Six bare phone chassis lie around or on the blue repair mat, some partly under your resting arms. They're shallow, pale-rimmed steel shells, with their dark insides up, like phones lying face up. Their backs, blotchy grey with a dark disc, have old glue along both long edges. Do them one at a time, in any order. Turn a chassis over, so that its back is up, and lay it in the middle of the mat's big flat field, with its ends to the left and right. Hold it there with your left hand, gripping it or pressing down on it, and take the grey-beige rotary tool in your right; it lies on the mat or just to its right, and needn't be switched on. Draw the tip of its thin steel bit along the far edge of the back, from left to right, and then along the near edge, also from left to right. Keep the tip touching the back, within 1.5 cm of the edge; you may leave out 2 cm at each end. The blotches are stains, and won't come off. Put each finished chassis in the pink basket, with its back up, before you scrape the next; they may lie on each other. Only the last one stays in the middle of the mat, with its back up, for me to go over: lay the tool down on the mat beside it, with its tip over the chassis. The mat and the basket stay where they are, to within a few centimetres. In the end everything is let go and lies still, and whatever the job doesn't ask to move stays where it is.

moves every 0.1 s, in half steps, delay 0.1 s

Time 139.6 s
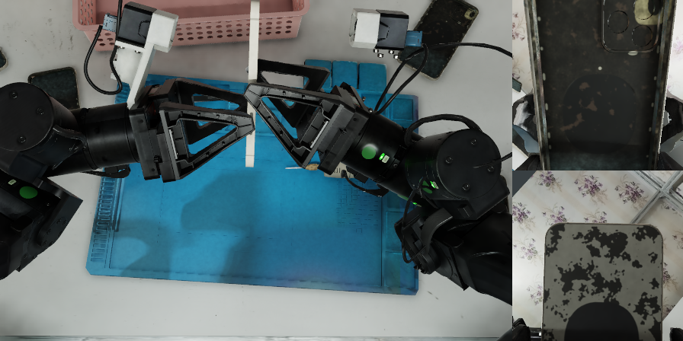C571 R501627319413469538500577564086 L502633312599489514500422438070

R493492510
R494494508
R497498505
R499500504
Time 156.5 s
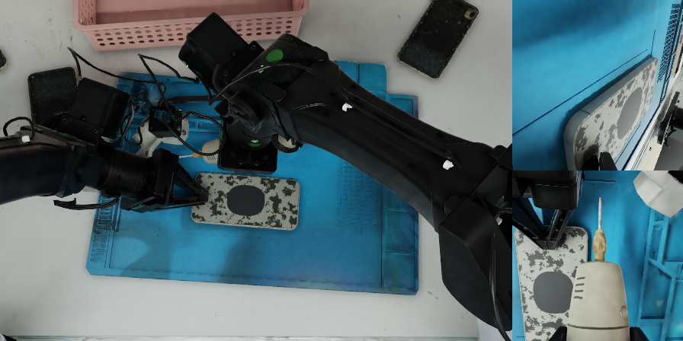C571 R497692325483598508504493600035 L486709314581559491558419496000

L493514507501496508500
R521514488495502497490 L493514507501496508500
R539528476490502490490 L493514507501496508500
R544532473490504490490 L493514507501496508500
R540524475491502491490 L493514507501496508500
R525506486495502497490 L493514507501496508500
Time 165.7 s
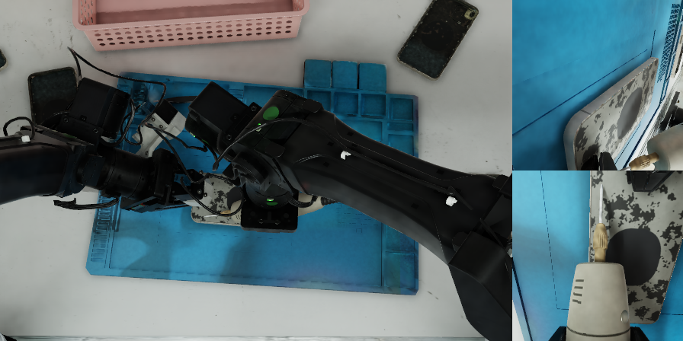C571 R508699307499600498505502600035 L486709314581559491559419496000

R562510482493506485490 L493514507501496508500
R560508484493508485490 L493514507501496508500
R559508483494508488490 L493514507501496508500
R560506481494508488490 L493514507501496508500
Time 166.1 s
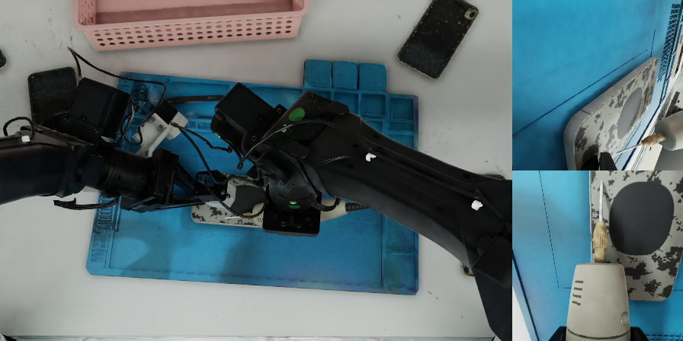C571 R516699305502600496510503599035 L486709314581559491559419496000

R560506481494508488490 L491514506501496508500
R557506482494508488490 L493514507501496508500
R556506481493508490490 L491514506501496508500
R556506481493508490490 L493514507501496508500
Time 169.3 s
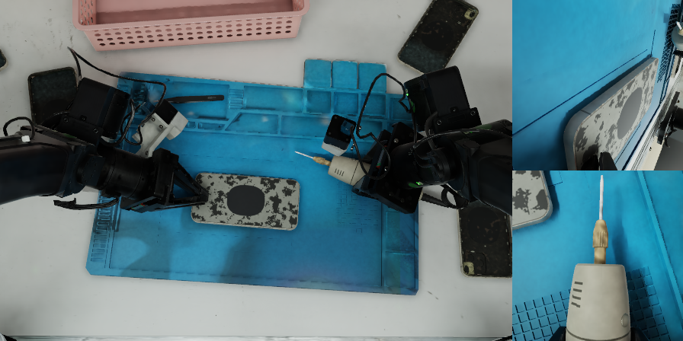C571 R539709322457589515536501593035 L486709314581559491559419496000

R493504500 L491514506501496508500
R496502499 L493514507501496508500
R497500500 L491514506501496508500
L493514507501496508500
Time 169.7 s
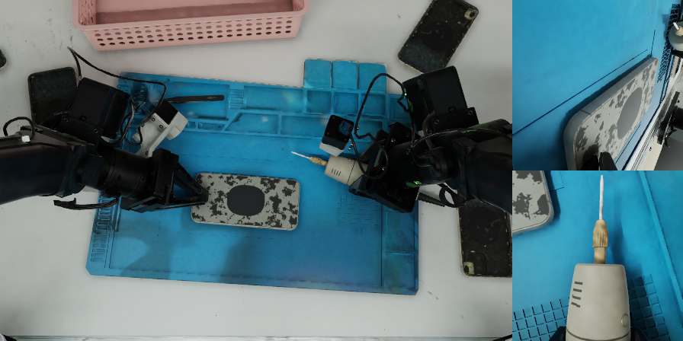C571 R538710322456588515535501594035 L486709314581559491559419496000

L493514507501496508500
L491514506501496508500
R501502498498500499524 L491514506501496508500
R501502498498500499524 L493514507501496508500
R501500498498500499522 L491514506501496508500
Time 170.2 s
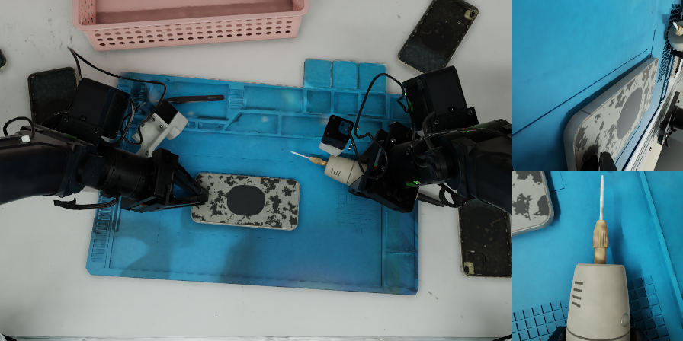C571 R538710322456588515534501594058 L486709314581559491559419496000

L491514506501496508500
L493514507501496508500
L491514506501496508500
R501470498 L483484507501496508500
R500440500 L473456507501498508500
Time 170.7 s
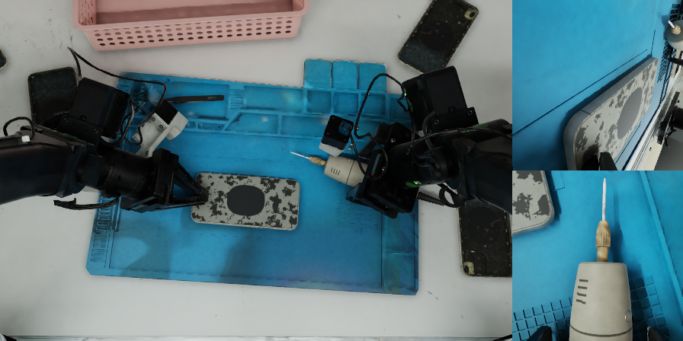C571 R538710322456589514534502594058 L486709314580559491559419496000

R510402500503510500528 L469424510513504509540
R520374497504518501528 L474394506522512503540
R540402482503532500515 L498404499531524498540
R557444472497546498500 L515428493536532494540
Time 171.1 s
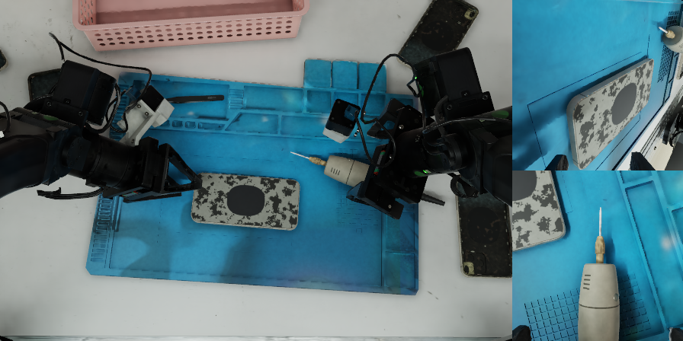C571 R539693323454587520538499592086 L481700317575566495565425487047

R570486464492554497500 L524458487537536497540
R572504461491558496500 L529466486540538496520
R570502467495560497500 L535458496545540493505
R570496474500562497500 L537452504549540490500
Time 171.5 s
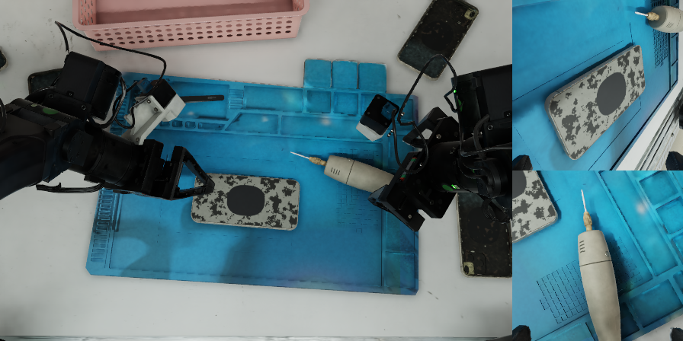C571 R548691317461588528559501581086 L483699315572569493564430467086

R571494477500562497500 L537448507551540490500
R571496477500562497500 L538448505551540490500
R572498475500562497500 L539448503553540488500
R573500473500562497500 L540446506553540488500
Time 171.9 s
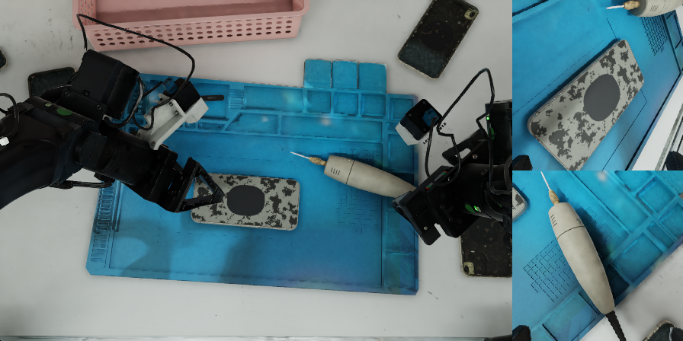C571 R558689313470587539579500562086 L486698315569572493556440443086

R573500473500562497500 L540446509553540488500
R571500472500562497500 L542444513555540488500
R571504472500562497500 L543442511555540488500
R573508471500562497500 L542442510555540488500
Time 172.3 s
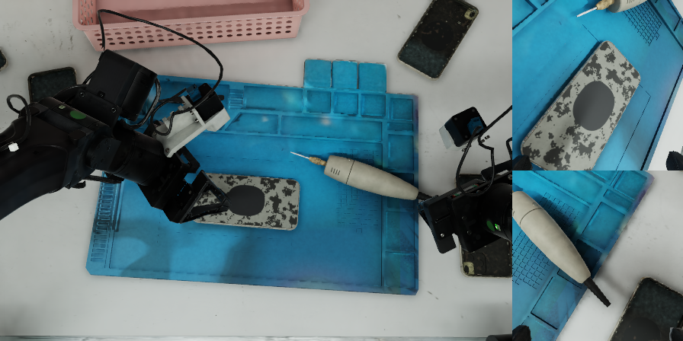C571 R567688309482587546593499538086 L490697314567574495545455423086

R574518469500562497500 L543442511555540485500
R573526471500562497500 L543442511555540485500
R554522479500546497500 L536444511542530486500
R545522485500538497500 L537442509543530484500
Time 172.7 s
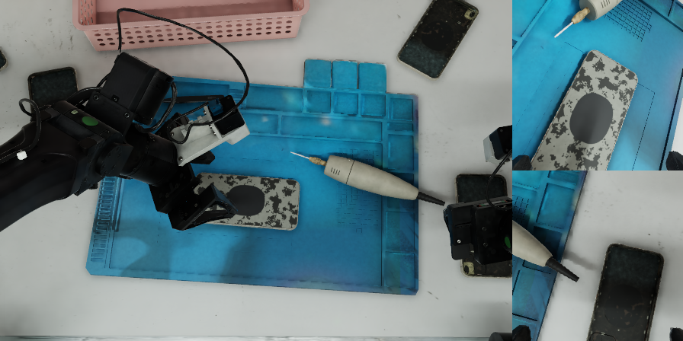C571 R575691305493587549599499515086 L493696314566575498532469410086

R543520489502536497500 L539440511545532485500
R536516491503528495500 L536444508538528485500
R527506500505520496500 L540448509540530485500
R520496507508514496500 L542454510543534484500
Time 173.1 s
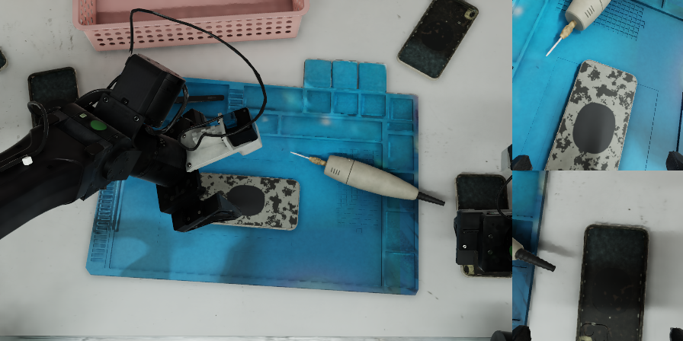C571 R579694302499588547600500502086 L495694315565576500519484403086

R517496507508512496500 L544460507545534485500
R514496508508510496500 L541466507540532485500
R514496508508508496500 L537472507535528486500
R511496508505508496500 L531478505529524486500
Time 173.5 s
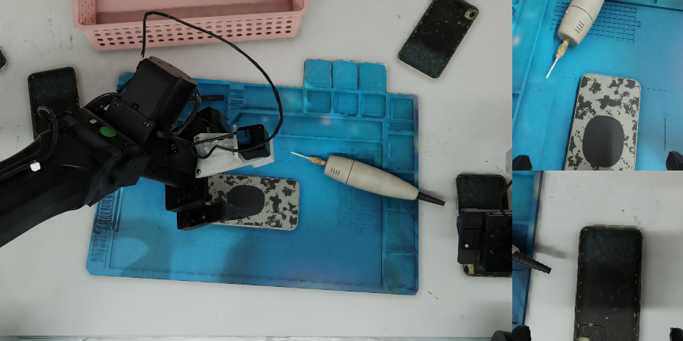C571 R580694302500587549600500500086 L499694316565575505506501400086

R508496506505506496500 L530486499525522486500
R505498503 L528492495523522489500
L525494493518520488500
L522488493514516488500
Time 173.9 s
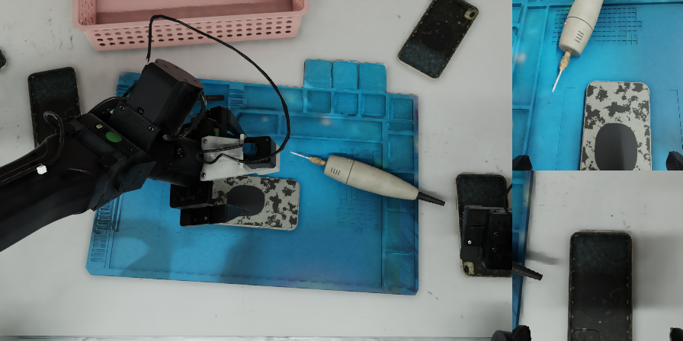C571 R582694303504586550600498496086 L500695317566575507498511401086

L519484494509512487500
L519480494506510487500
L519482491504508488500
L517482490503508490500
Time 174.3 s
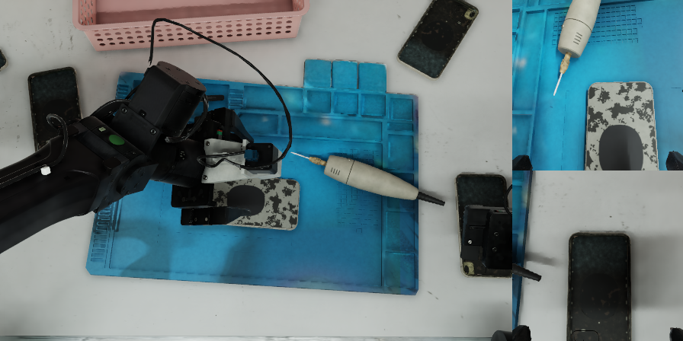C571 R582694303504586551600498496086 L501695317566574508496515401086

L517482490501508488500
L514482490501506488500
L511484491500506490500
L509486491500504493500
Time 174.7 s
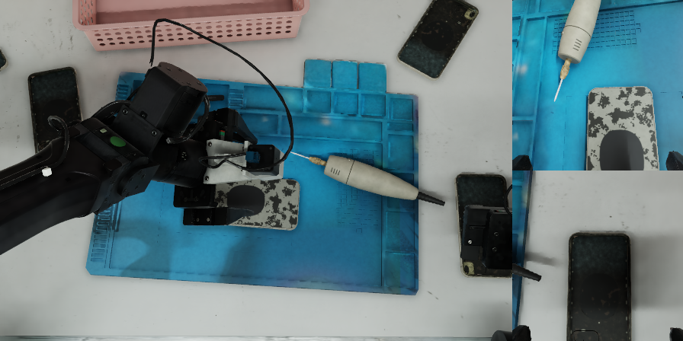C571 R582694303504586551600498496086 L502695316568573507494516401086

L508486496
L504488498
L502490501
L499492502
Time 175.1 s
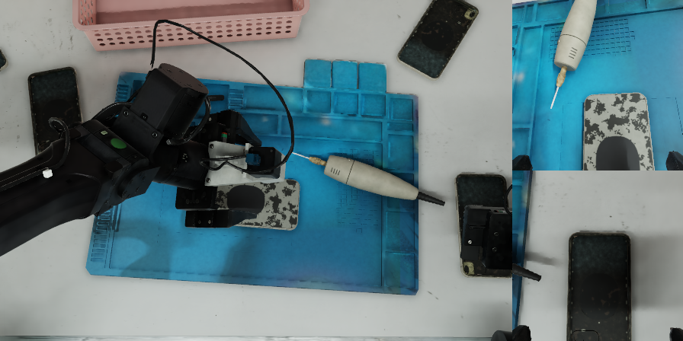C571 R582694303504586551600498496086 L503693316570571506493516402086

hold
hold
hold
hold
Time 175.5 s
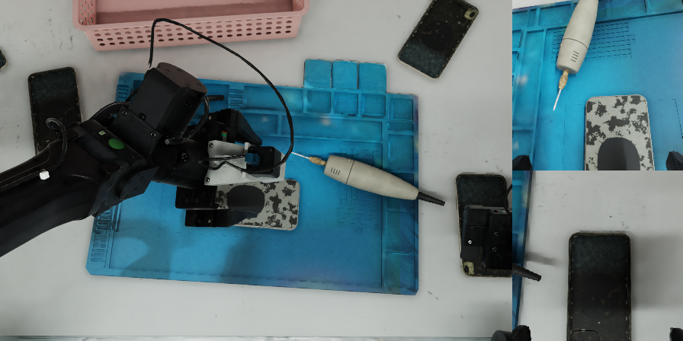C571 R582694303504586551600498496086 L503693316570571507493516402086

R501516496489500502500 L498530499491498506500
R502534494479500502500 L498558496485498511500
R504556488466500503500 L496584492478498517500
R505562489463500503500 L495594489477498518500
R506548492472500502500 L496572492482498514500
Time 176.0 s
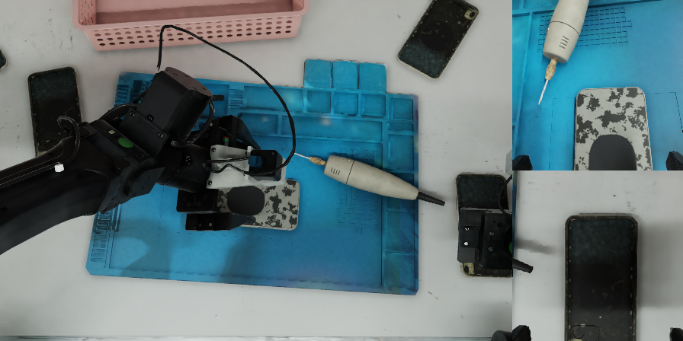C571 R582701301502593536600499496086 L502702314566575501492508401086

R506538492477500501500 L498552496487498511500
R503530490482498502500 L500542500489498509500
R502528487482498502500 L502540501490498507500
R502526487482498502500 L502536504491498509500
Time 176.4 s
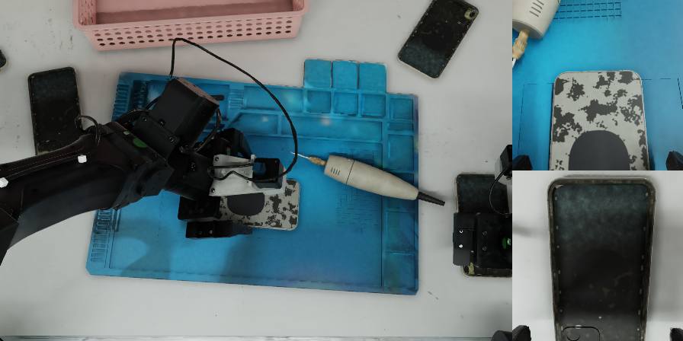C571 R582707298501597523600500496086 L501708313563578496492502400086

R501524488487498501500 L504524505494498505500
R503520492492498501500 L504514508
R502518494494500501500 L505510506
R502520494494500501500 L505510506
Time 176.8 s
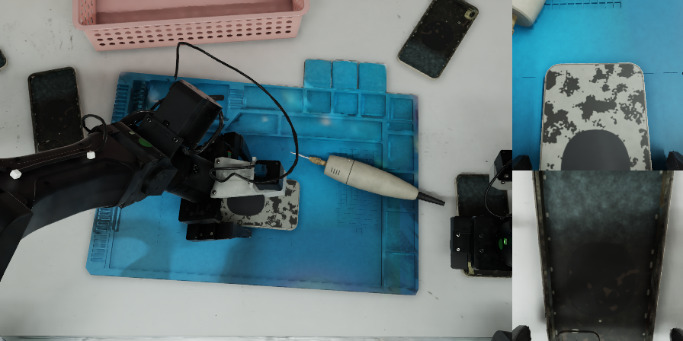C571 R582711297501598518600500496086 L501710313562578495492500400086

R500522493493498500500 L505510506
R501518496494498501500 L504512505
R501510496 L500510503
R501508496 L500508500
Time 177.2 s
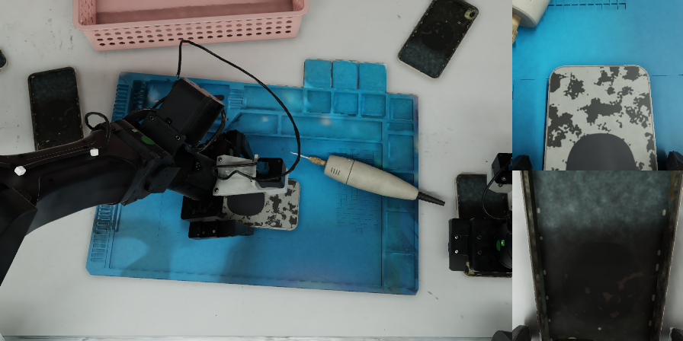C571 R582712297500599517600500497086 L502711314562579495492500400086

R501508496 L500504500
R502508494 L498504499
R502508494 L497504498
R502508494 L496504499
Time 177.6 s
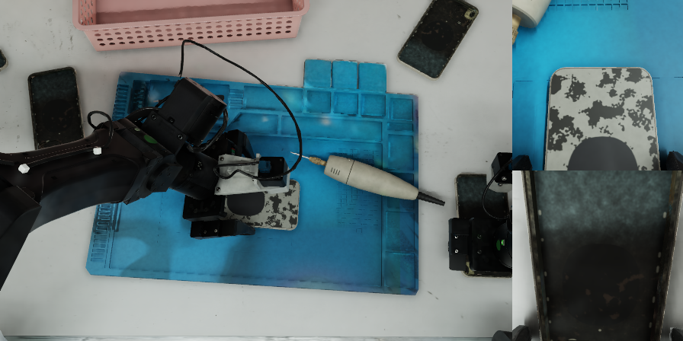C571 R582712297500599517600500497086 L502711314562578495492500400086

R501508496 L496504499
R501508496 L496504499
R501506496 L496504499
R501506496 L496504499
R501506496 L496504499
R501506496 L496504499
R501506496 L496504499
R501506496 L497504500
R501506496 L497502500
R501506496 L497504500
R501506496 L497504500
R501506496
R501506496
R501506496 L498502499
R501506496
R501506496
R501506496
R501506496
R501506496496500499460 L498502499500500500460
R501506496496500499460 L498502499500500500460
R500508493494500501460 L500502497500500500460
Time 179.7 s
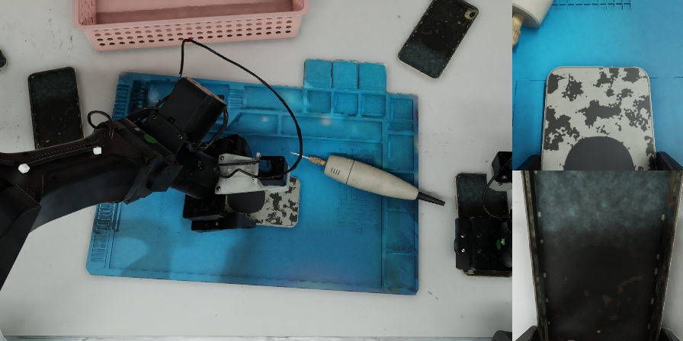C571 R582712298500598518600500497070 L502711314562579495493500400070

R500506490494500501460 L498502496500500500460
R499506492494500501460 L498502496500500500460
R500504493 L498502496
R500474493 L494472505499494502490
R500440493 L490442515500490500490
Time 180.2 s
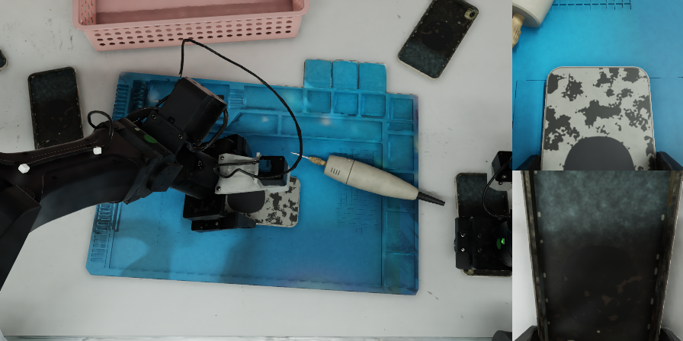C571 R582712298500598517600500497070 L502711314562579495493500400070

R489398492498498506490 L487396532501482498490
R478364499505496511490 L488354548505478493490
R479396495502496511490 L501364550508482489490
R456418486498492523490 L497368566509474484490
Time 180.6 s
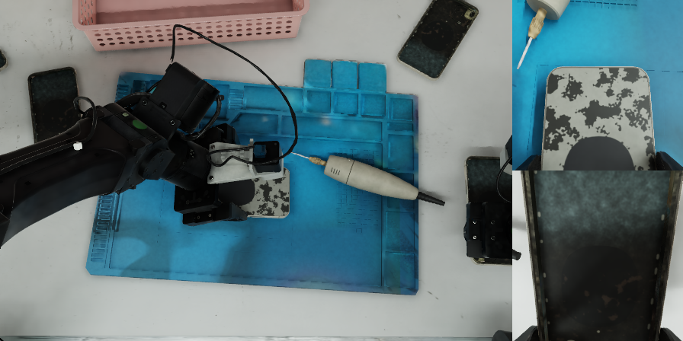C571 R582695301499597523600502497070 L499699319559581501502499400070

R431432480497486535490 L486384571505466486490
R417426492504482542490 L477400587505458486490
R410420505512482545490 L479402598510454483490
R424438503511486540490 L488414582513462482490
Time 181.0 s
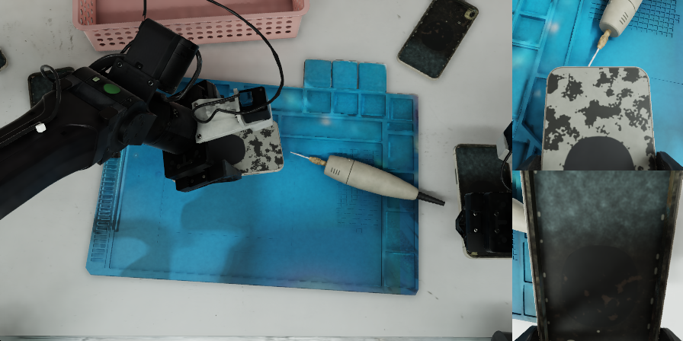C571 R573687300482596522598517504071 L494691329558581511521498402070

R424440503511486540490 L491420585513464482490
R422436506514486542490 L492416595517462480490
R430436509514488539490 L495418593518466481490
R426432511515488540490 L494424599518462481490
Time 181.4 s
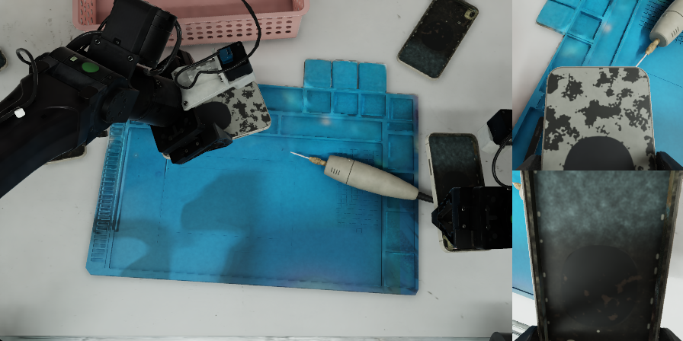C571 R563682301465590525594533512071 L490686339556580522539498408070

R420428512516486543490 L491432602518460481490
R428432515517488539490 L494438594517464483490
R426424518520488541490 L489438602517462483490
R422420520522488545490 L488436610520460482490
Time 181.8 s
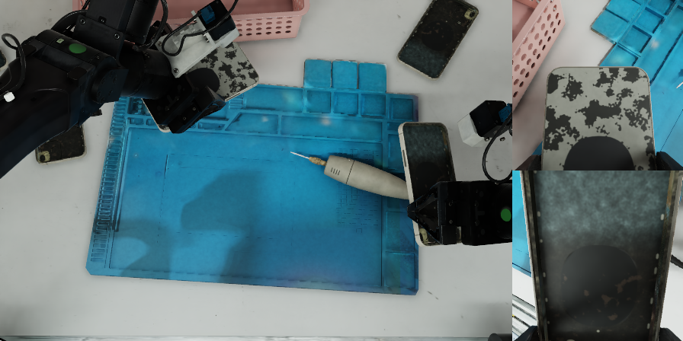C571 R554677302450583525586547518071 L486685349552579533555498417070

R430424519521488539490 L492436600520464482490
R427418519521488542490 L487438604522462483490
R423416521522486545490 L487440608522458483490
R431420517521488539490 L490440601522464483490
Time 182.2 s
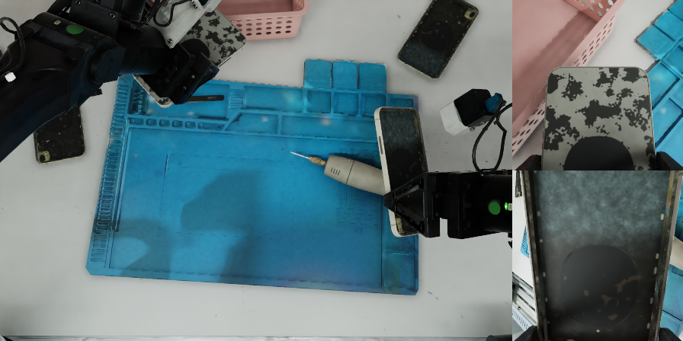C571 R544671304435571527576559526071 L482684360546578543570499429070

R428416518523486543490 L486440606523462482490
R424414517522486545490 L481438609523458482490
R434424514520486541490 L487436601524464483490
R430426512519486543490 L483436606524460483490
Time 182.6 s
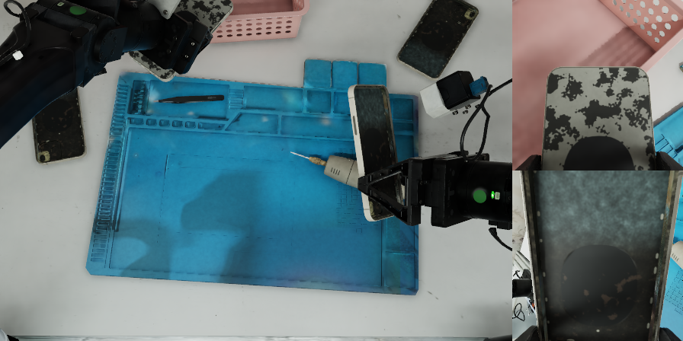C571 R536663306424559528565568534071 L479685370539576552581499441070

R429424513519486546490 L481438609524458483490
R434428510518486540490 L484436602523464485490
R433418511521484542490 L477438604523460485490
R431412515524484546490 L473438606523456485490
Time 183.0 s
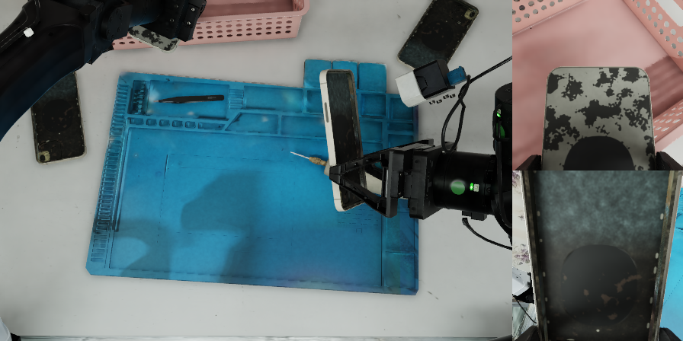C571 R526657308413542527550576541071 L475685382529574560591498459070

R437424512521486539490 L479438595523462485490
R436420511521484542490 L475442597522460486490
R432410513525484545490 L470444601521456488490
R441416510523486541490 L475442593521462488490
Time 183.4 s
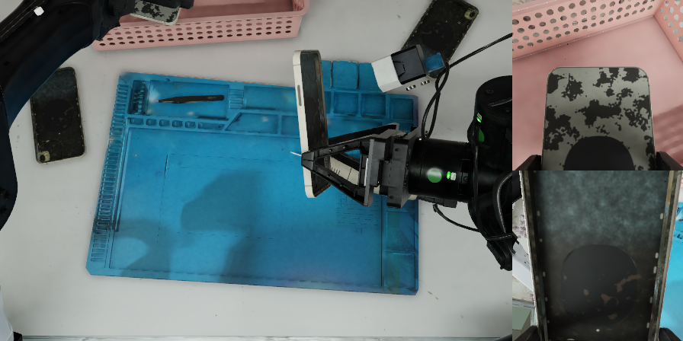C571 R516651310406525523533581548071 L472684395518571568597498477070

R440412509524486542490 L469456591518460488490
R438404508526486546490 L465468588513456489490
R445412505525486540490 L468468583513462489490
R457420501523490536490 L472498556507470493490
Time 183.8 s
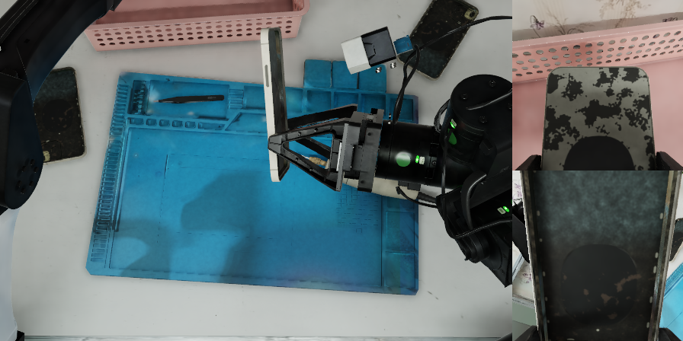C571 R506645313402508517516583554070 L469685407506569572600496496070

R470422501523492533490 L475522531501478496490
R471428499522494531490 L481538526498484499490
R480442498518494523490 L490520527502488497490
R489450495514496518490 L490520520502492497490
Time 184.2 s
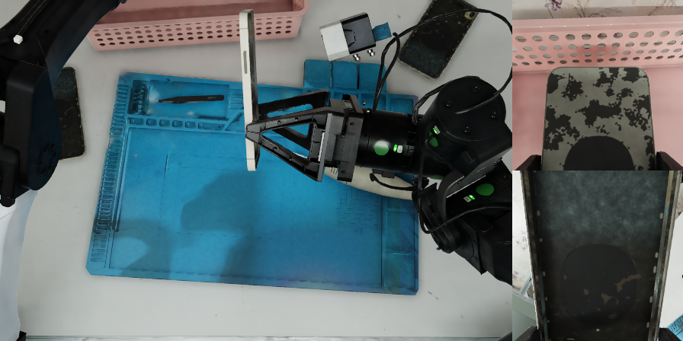C571 R501640313401497513505581558070 L466697408498575566600498504070

R496454495512500514490 L493512517504494498490
R498460496512500511490 L494510518504494498490
R498468496509500509490 L494514518504496498490
R497470498510500507490 L494508518504496498490
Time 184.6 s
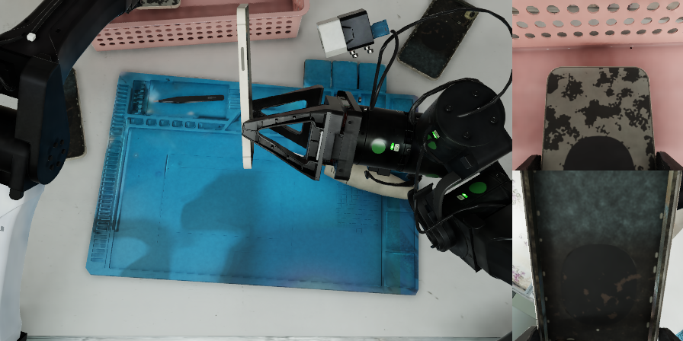C571 R501638313401493513502580560070 L465706407496579562600501506070

R497474498508500506490 L496498519507496497490
R498478499507500505490 L498486520508496496490
R499482502 L497482522511496495490
R500486503 L498484520511498495490
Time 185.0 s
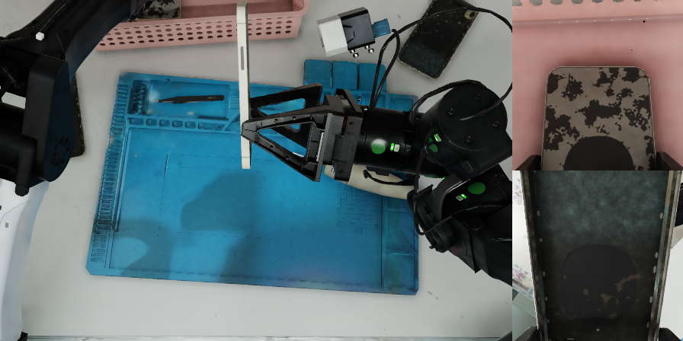C571 R500635313401491512501578562070 L464710405495581559600502506070

R499492502 L498486520510498497490
L496490519508498496490
L497496518508498496490
L497498518507498497490
